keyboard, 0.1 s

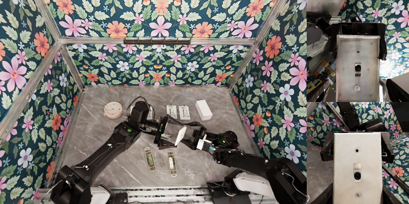R 139 642 328, -97 -21 13, 24 -74 63, 66. L 109 607 299, 97 17 -19, 25 -73 64, 91. Camera 923, 1 79 61, 100 -2 0

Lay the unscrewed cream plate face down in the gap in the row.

R> x41
